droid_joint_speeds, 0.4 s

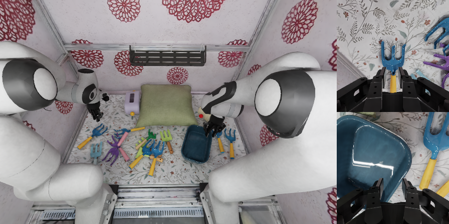R joints 13 -7 -18 -159 6 135 -59, 309 -308 110, -28 13 -95, 7 -99 -15, 34. L joints 0 3 8 -143 16 139 -13, 426 401 129, -14 17 -97, -58 -81 -5, 23. Camera -129 -35 868, 63 -2 -78, -2 -100 1

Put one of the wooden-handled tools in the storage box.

[0.18, 0.02, 0.18, 0.01, 0.07, -0.04, 0.21, 0.59, 0.00, 0.00, 0.00, 0.00, 0.00, 0.00, 0.00, 0.74]
